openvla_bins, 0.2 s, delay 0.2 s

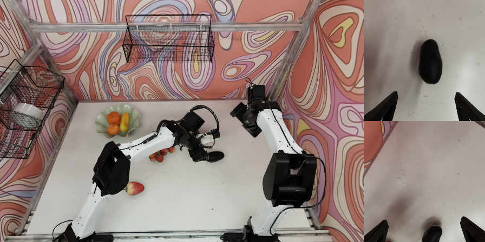R 268 6 894, 2 18 98, 69 71 -14, 95. L 95 132 910, 53 43 73, 25 75 -62, 78. Camera 883, -1 -63 -78

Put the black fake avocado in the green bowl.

128 128 128 128 128 128 253 128 128 128 128 128 128 211
